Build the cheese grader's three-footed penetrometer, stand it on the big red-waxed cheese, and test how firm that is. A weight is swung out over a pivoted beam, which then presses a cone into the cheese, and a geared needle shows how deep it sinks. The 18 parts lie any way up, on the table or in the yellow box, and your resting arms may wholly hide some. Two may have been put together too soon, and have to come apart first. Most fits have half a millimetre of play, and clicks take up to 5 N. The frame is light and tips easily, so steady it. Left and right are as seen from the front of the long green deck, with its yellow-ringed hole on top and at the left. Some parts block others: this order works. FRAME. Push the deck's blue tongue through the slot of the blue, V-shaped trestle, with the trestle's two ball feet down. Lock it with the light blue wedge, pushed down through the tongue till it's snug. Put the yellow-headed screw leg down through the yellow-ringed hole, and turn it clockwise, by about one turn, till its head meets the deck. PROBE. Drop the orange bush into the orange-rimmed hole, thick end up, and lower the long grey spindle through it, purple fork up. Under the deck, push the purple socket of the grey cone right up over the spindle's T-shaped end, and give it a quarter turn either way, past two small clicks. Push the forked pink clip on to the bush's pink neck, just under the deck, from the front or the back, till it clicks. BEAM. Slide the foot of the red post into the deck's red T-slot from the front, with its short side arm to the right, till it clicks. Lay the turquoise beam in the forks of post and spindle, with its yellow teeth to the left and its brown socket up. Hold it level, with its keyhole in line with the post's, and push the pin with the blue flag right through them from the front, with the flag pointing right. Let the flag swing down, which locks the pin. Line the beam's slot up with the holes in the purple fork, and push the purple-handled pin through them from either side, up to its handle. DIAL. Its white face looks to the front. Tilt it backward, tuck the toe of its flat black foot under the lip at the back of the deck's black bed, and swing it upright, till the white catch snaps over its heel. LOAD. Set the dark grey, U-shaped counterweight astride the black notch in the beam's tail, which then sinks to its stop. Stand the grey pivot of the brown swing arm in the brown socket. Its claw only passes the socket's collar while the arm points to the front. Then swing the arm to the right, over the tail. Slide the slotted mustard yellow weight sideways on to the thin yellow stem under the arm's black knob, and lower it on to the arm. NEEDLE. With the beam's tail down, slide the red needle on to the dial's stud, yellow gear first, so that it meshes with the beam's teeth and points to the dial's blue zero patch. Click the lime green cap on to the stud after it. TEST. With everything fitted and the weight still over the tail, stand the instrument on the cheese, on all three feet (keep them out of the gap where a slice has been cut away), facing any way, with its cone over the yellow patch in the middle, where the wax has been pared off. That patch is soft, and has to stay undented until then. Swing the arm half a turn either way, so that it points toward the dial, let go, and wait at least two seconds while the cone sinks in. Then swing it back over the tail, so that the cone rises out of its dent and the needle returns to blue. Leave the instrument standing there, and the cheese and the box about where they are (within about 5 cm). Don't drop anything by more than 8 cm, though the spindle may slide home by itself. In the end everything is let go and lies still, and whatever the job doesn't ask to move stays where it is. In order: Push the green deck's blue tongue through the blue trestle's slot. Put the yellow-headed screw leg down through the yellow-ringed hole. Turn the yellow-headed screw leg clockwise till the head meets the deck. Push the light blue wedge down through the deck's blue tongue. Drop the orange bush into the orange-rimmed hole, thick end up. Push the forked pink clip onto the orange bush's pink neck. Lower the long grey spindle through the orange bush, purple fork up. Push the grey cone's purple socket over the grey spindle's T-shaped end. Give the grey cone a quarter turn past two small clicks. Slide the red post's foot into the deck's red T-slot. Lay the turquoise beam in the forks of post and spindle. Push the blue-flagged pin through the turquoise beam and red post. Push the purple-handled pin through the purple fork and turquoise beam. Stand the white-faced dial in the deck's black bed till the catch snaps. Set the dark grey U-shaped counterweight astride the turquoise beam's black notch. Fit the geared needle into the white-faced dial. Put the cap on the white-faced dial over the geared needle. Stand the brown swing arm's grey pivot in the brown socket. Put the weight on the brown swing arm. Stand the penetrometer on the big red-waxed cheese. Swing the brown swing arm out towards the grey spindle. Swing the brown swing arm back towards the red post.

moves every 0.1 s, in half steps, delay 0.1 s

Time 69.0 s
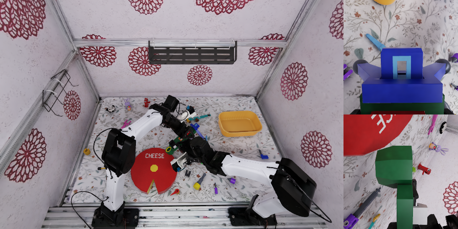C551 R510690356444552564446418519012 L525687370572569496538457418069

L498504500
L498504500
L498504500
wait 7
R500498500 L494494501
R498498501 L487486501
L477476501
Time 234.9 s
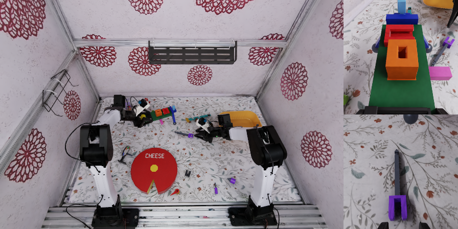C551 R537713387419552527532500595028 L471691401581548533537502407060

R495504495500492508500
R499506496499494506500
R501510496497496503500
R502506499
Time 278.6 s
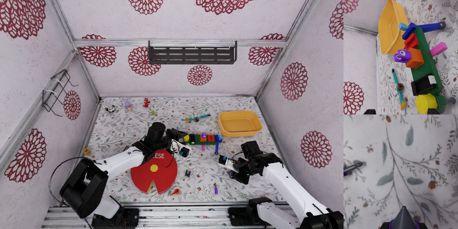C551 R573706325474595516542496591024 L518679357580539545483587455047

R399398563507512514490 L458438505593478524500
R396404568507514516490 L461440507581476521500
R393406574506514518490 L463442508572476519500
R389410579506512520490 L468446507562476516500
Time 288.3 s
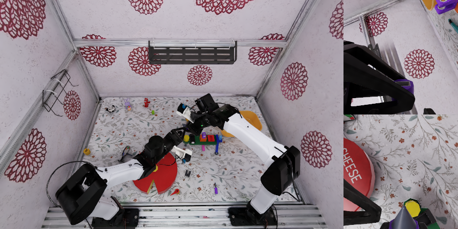C551 R519670367450581531551499586024 L515668362566508575467593518040

R475492474496488507490 L514514509496504501500
R475492474496488507490 L515514508496504501500
R475492474496488509490 L515512508496504501500
R475492474496488509490 L515512508496504501500
R475492474496488509490 L515514508496504501500
R475492474496488509490 L515512508496504501500
R473492473496488509490 L504512499
R473492473496488509490 L496510491498502500500
R475492474496488509490 L491510486
R475492474496488509490 L486510482
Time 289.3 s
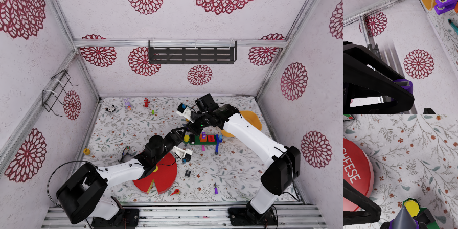C551 R519670367450581531551499586024 L515668362566509575467593518040

R479492477496490507490 L487510485
R486494482499492506490 L489510485
R489494487499494504490 L489510485
R492494490 L488512483
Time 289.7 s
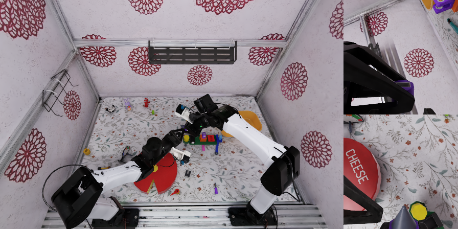C551 R516670365447580528548501588024 L513667360566508575467593518040

R496496493 L488512483
R500496498 L491512486
R506496501 L494512490
R507498504 L497514493
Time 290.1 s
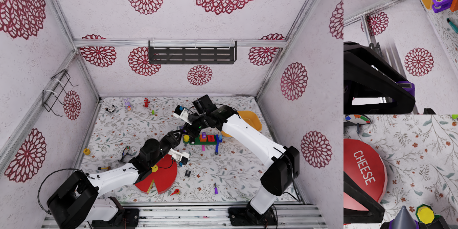C551 R515669363444579525545504589024 L511667358566508575468593518040

R509498506 L499514494
R509498506 L499514494
R509498506 L497514495
R509498506 L497514495
R509498506 L499512496
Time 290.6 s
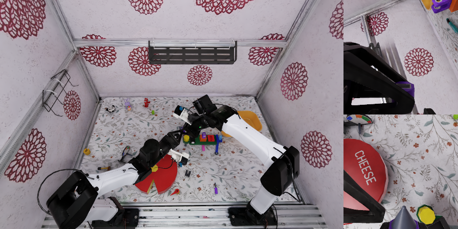C551 R514669363444579524544504590024 L511667357566508575467593518040

R510498509 L500508498
R512498511502506499490
R512498511502506499490
R510500511502504499490
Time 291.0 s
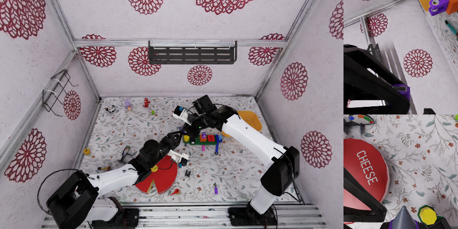C551 R514669362444579524544504590024 L511668357566509574468593518040

R508500508
R506502508
R504500507
R505500505
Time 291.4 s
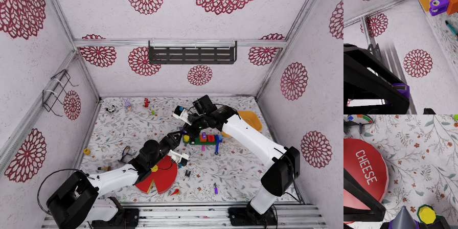C551 R514669362444579524544503590024 L511668357566508574468593518040

R503500505
R501500504
hold
hold
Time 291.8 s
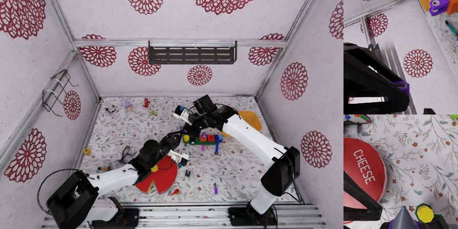C551 R515669363445580525545503589024 L511668357566509574468593518040

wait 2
L503500503
L508500508498502501500
L512500511
L515494514496504501500
L513484513
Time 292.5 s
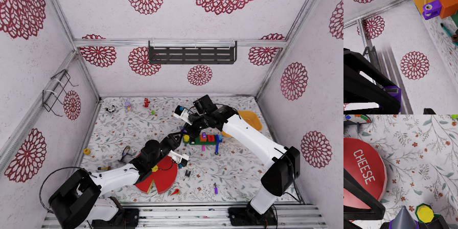C551 R515669363445580525545503589024 L512671357567511574466593516040

L510478511
L504482507
L504484507
L503484507
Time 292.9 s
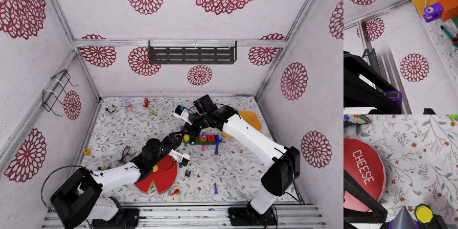C551 R515669363445579526545503589024 L513671358568512573467593516040

L502484509
L503484507
R497500495 L503486505
R499502494 L501488502
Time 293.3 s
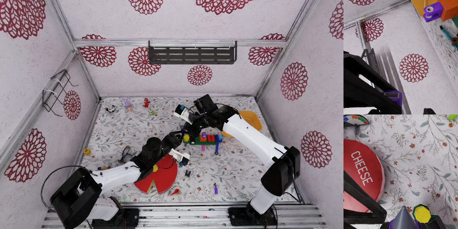C551 R515669364445579527546502589024 L513670358568513573466593515040

R499502494 L501490502
R499502494 L501490502
R499502494 L501490502
R499502494 L500490502
R499502494 L500490502
R499502494 L500490502
R499502494 L500490502
R499502494 L500492502
R499502494 L500492502
R499502494 L500492502
R499502494 L500492502
R499502494 L500492502
R499502494 L500492500
R499502494 L500492500
R499502494 L500492500
R499502496 L500492500
R499502496 L504494507504500499500
R499502496 L507494512
R499502496 L510494517
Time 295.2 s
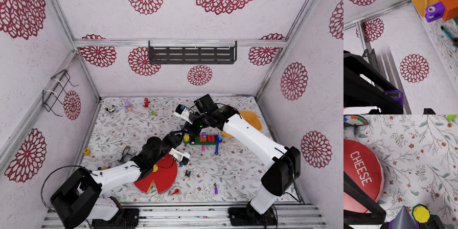C551 R516669365445579527546502589024 L513670359568513572466593515040

R496502493 L512496517
R493502488 L510496517
R487502485498496501490 L511496515
R484502482495494503490 L509494514
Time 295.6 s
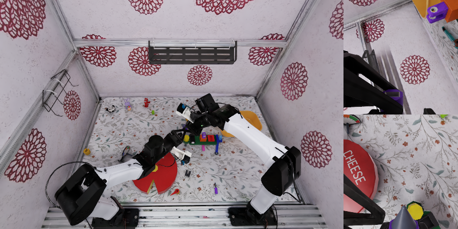C551 R518669367447579530549500587024 L515670361568513572467593515040

R481500477495492503490 L509494514
R479502475493490504490 L506494510
R476502472493490504490 L504494507
R474502469492488506490 L503494507
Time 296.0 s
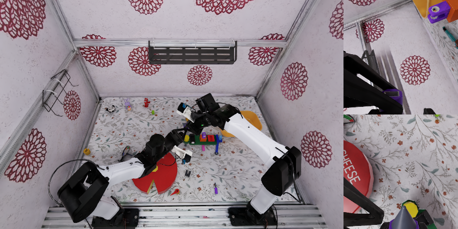C551 R519669368449580532551498586024 L516670362568513572467593515040

R474500469492488506490 L503494507
R474502469492488506490 L503494507
R474502469490488506490 L503494507
R474502469490488506490 L503496505
R474502469490488506490 L503496505
R474502469490488506490 L497500497
R474502469490488506490 L490504489
R474502469490488506490 L488506483500500500500
R474502469490488506490 L484508480
R476502470490488506490 L481508477
R479504475493490504490 L479508475
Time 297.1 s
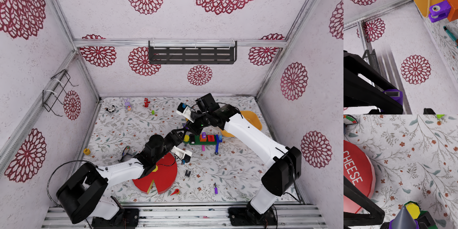C551 R518669367447579531549499587024 L515670361568512572467593516040

R483504477493492503490 L479508475
R488504483496494501490 L479512475
R493504488 L482514479
R496504493 L487518485
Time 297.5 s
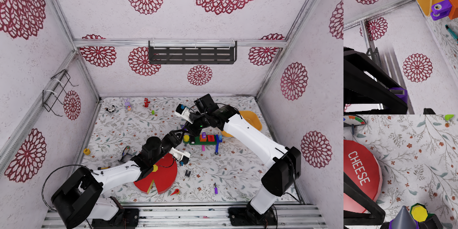C551 R516669365445579528547501589024 L513668359568510572468593517040

R499504498 L491520488
R499504498 L492522490495502505500
R499504498 L492522490495502505500
L492522490495500505500
R499504498 L490522489495500505500
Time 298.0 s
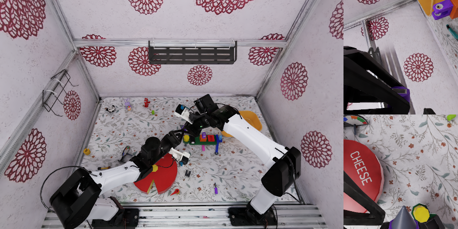C551 R516669364445579527546502589024 L513668359569509572469593518040

R499504498 L490522489495500505500
R499504498 L492522490495500505500
R499504498 L492522490495500503500
L492522492495500503500
R501504502 L493520494
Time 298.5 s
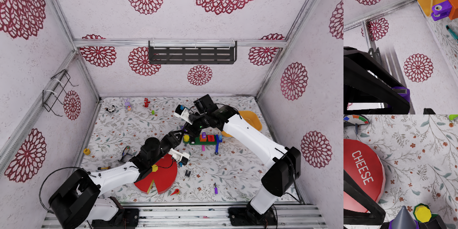C551 R515669363445579526545502589024 L513668358569509572469593518040

R503502507 L497520497495498503500
R504502509 L498518500495498503500
R504502509 L498518501495498503500
R504500511 L498516501
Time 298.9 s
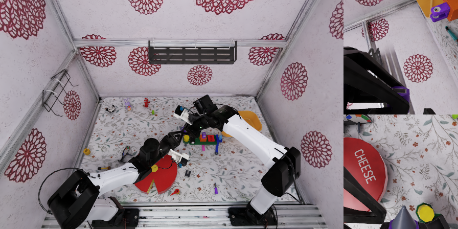C551 R515669363445580525545503589024 L512668357569509571469594518040

R504500511 L498516501
R504500511 L498514501
R504500511 L500512500
R504500511 L500512500
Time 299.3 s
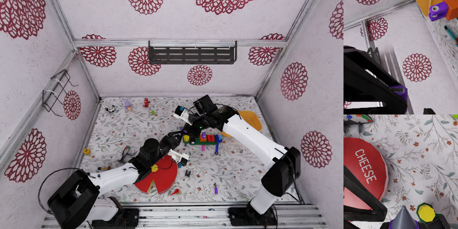C551 R515669362445580525545503589024 L512669357569510572469594517040

R504500511 L500510500
R504498511 L502510500
R504498511 L500504498500502502500
R502498511 L499496496502502499500
R502498509 L494494488
R502498509 L490492483
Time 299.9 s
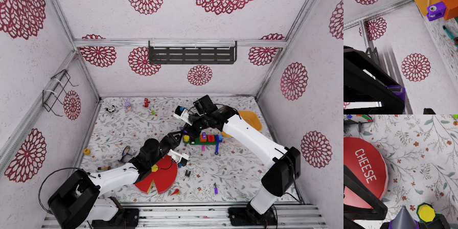C551 R515669362445580525544503590024 L512670357568511572468593516040

R502498509 L486486480
R502498509 L486478480505502497500
R503500507 L488480481505504497500
R501500504 L488486483
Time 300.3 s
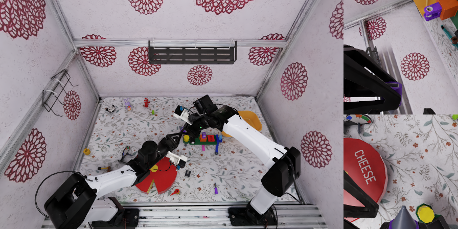C551 R515669363444579525544503590024 L510670355568510572469594516040

L490492483
L494492488
L498490489
L500492492
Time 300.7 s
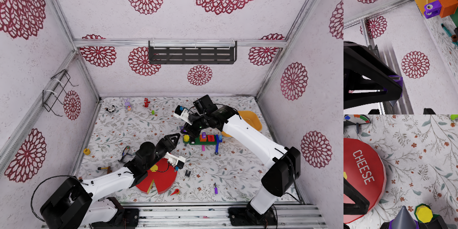C551 R515669363445579526545502589024 L508669354568510573469594517040

L500492492
L502490492
L502490492
L501490494
L501494494
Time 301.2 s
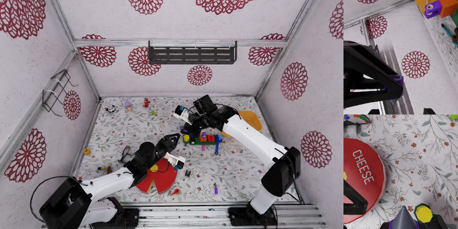C551 R515669363445579526545502589024 L508669354568509573469594517040

L501498496
hold
hold
hold
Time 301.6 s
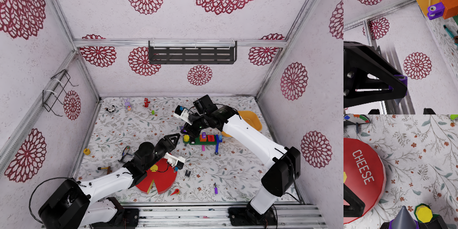C551 R515669363445579526545502589024 L508668353569509572470594518040

hold
R527502480490518500490
R555504459480534497490
R584516448468560497490
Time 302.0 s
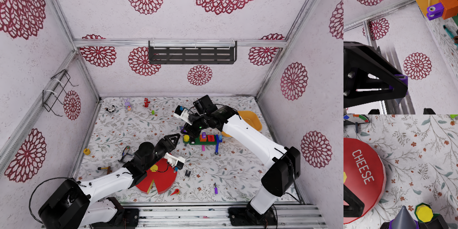C551 R516671362446580526548504588024 L508668353569509571469594518040

R602512448462578497490
R610518460457592498490
R614532469455600498490
R613546473453604497490
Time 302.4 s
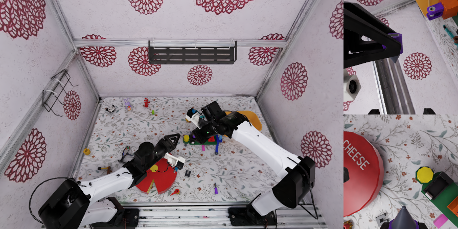C551 R529673356456585528574516565024 L508668353569509571469593518040

R613550473454606495490
R610546476460608495490
R608544478462610495490
R608546478466612494490
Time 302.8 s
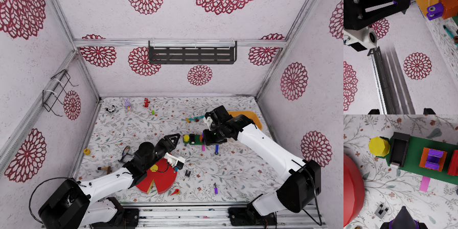C551 R544682355472592526596524517024 L508668353569509571469593518040

R607546480469612493490
R607548482473612492490
R606548484476612490490
R606554486476612486490
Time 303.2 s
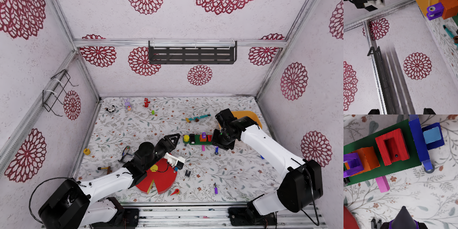C551 R558690354487597522590521462024 L508668353569509571469593518040

R604558487477612484490
R603566489477612482490
R603568489480612481490
R600566494485612478490
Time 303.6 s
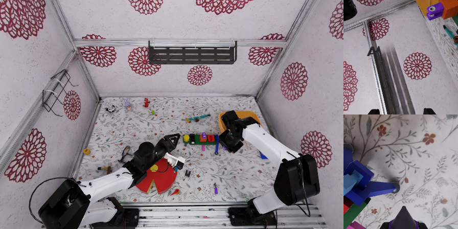C551 R572699355502599515558511420024 L508668353569509571469593518040

R596564502489612475490
R586562508492604473490
R579560512494596474490
R560548526497580477490
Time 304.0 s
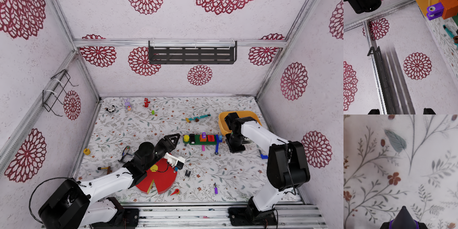C551 R584710358515599503511501401024 L508668353569509571469593518040

R544538541501566478490
R530528530502544482490
R522526509501526486490
R521524488498514489490
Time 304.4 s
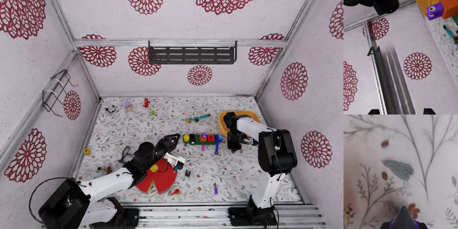C551 R589718365521598498482502402024 L508668353569509571469593518040

R520526484496510491490
R520524478492506490490
R520516476490506491490
R520508476490504491490
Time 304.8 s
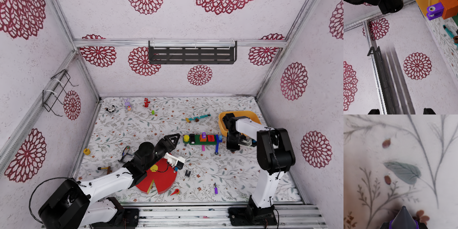C551 R589721366522598500478505402024 L508668353569509571469593518040

R518506475490504491490
R520506476490504491490
R520506476490504491490
R520506476490504491490
R518506475492504492490
R514506476491502494490
R509504478491502496490
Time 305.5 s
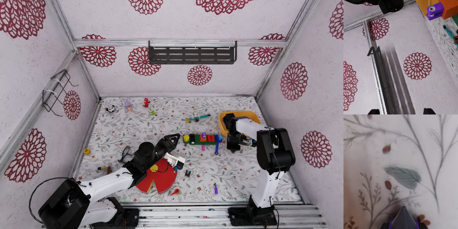C551 R590722366524597500477505403024 L508668353569509571469593518040

R507504477491500496490
R505504479490500498490
R502504482492500498490
R500504484494500501490
